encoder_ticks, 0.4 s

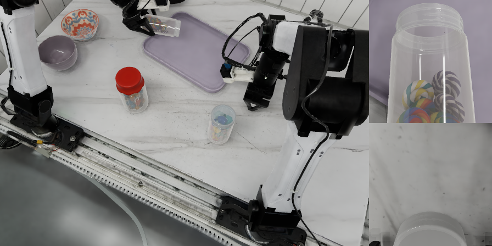R joints 19 114 75 -50 -2 -76, 336 -180 19, 0 3 -100, 100 9 0, 81. L joints -3 115 77 -34 29 67, 426 201 56, 25 -50 -83, -95 -29 -11, 54. Camera -134 -173 681, 41 19 -89, 42 -91 0
2265,3347,2901,1479,2026,1189,81,2014,3351,2922,1666,2373,2806,54

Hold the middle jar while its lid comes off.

2272,3325,2933,1406,2051,1198,81,1960,3336,2988,1541,2216,2812,49
